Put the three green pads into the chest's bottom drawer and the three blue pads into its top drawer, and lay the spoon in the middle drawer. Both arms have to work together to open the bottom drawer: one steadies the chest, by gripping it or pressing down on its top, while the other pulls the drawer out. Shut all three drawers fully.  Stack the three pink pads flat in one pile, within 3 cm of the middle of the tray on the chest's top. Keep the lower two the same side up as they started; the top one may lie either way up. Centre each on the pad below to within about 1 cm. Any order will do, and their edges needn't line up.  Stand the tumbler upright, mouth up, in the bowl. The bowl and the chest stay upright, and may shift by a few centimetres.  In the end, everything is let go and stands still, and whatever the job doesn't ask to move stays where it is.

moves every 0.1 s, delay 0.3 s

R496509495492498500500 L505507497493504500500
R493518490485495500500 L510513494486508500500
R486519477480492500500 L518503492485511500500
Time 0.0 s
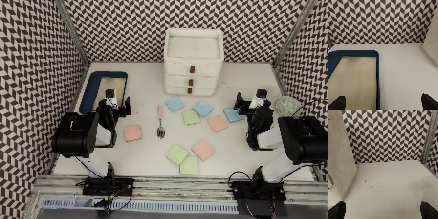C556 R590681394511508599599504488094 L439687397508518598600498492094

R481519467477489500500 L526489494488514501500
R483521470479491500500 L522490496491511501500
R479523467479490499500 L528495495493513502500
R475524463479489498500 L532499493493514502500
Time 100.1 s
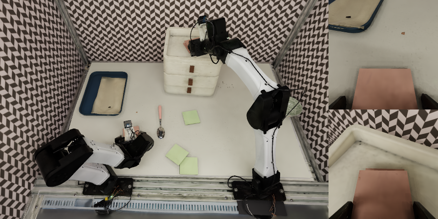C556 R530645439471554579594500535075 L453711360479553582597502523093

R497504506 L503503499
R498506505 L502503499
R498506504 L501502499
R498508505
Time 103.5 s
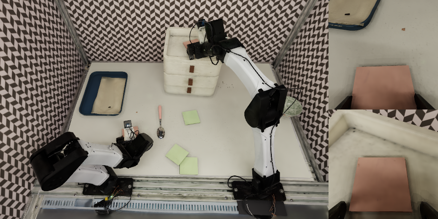C556 R532650436475563574594500533093 L452710359480556580598505521076

R499477455501505502500 L524463520502512499490
R500489458500505501500 L526462521502513499490
R501499460499506501500 L527460522502513499490
R500494474501505502500 L522470516502511499490
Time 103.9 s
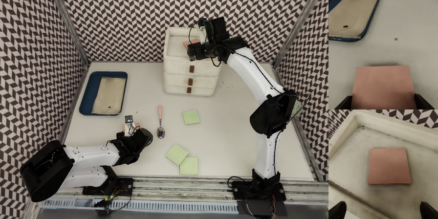C556 R530643424476562574595500531093 L456702362485555582599506515076

R500496475502505502500 L522468516502511499490
R500498474502505502500 L523467517502511499490
R500506467501505502500 L527458522504512498490
R499497476503504502500 L523465518504510497490
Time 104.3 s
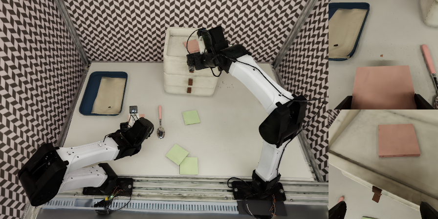C556 R530648414478567571596500529093 L462694367492555583600506506076

R499499479503504503500 L523468518503510498490
R500503480503505503500 L524468519502511498490
R500512474501505502500 L528460524503511498490
R498516472500504501500 L531455526505512497490
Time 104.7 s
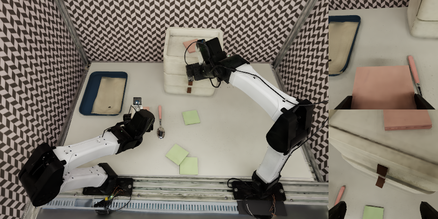C556 R529654406480570569596500527093 L467686371498553585600504500076

R498516475500504502500 L531456525505513497490
R499517477501505502500 L530459524504513498490
R499518478501505502500 L530458525504513498490
R498519479501505502500 L531458526504513498490
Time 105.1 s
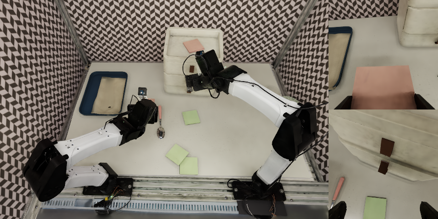C556 R529665396483574565597500526093 L474675379506551586600504491076

R498519481501505502500 L531458525504514498490
R498520482501506502500 L531459526504514497490
R498521483501506502500 L532460527504514497490
R497521484501506502500 L532460527505514497490
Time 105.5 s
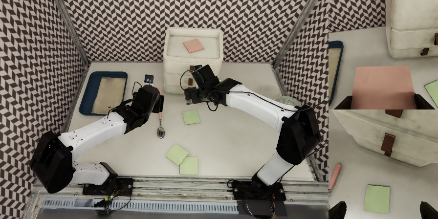C556 R529677388485578561597500524093 L482666386514550585598503482076

R496522486501505502500 L532461527505514497490
R495524488500505502500 L532461528505514497490
R495528489500505501500 L532461528505514497490
R496530492499505500500 L533462529504514497490
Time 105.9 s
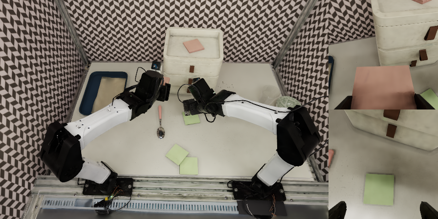C556 R528689382488581557598500521093 L490657395522549584596502473076

R496533495499505499500 L533464529504515497490
R497531498499505498500 L532466529504515497490
R498519500500504499500 L532469530504515497490
R498508501501503499500 L532471531504515498490
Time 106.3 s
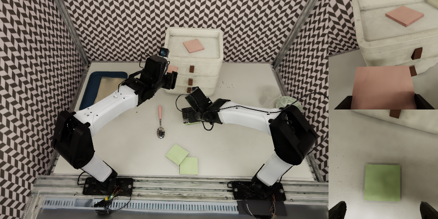C556 R527698378489583555598501519093 L497650403530547583594502465076

R499499501503502500500 L531472530504514497490
R499498501503502499500 L524477520504512498490
L520480516504511497490
L518482515504510498490
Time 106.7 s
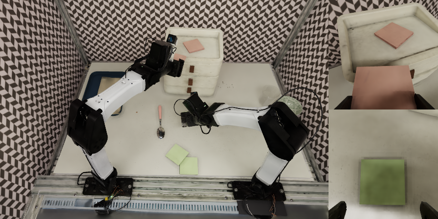C556 R527705378490584553599501517093 L506645414538547580590501457076

L518481518505509497490
L516482516505508497490
L514483512505507497490
L512482510505507497490
